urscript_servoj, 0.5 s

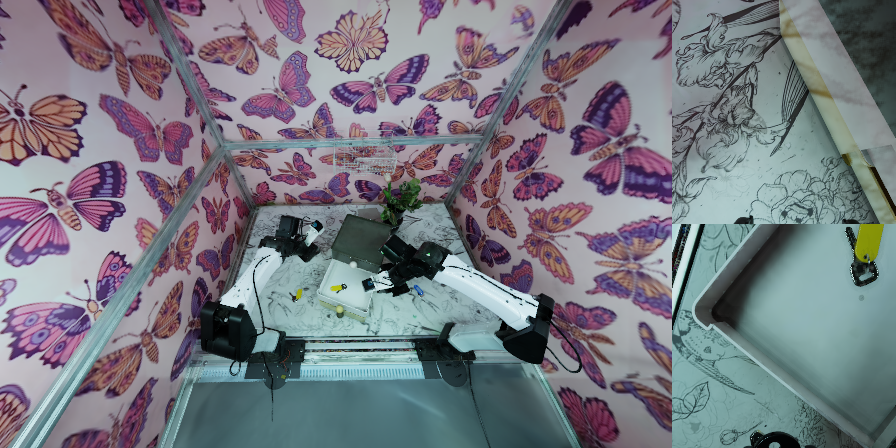R joints 49 77 75 -71 -13 -59, 156 -71 196, 1 37 -93, 94 31 13, 22. L joints -13 80 65 -43 20 28, 331 169 181, 43 -46 -78, -72 -69 0, 36. Camera -113 69 877, 63 1 -77, -1 -100 -3
servoj([0.8523, 1.3448, 1.3121, -1.2422, -0.2237, -1.0273]) # right
rq_move(194) # right
servoj([-0.2292, 1.3876, 1.1427, -0.7419, 0.3470, 0.4829]) # left
rq_move(157) # left

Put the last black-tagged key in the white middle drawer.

servoj([1.0109, 1.8982, 1.8081, -1.4707, -0.2242, -1.6452]) # right
rq_move(208) # right
rq_move(156) # left
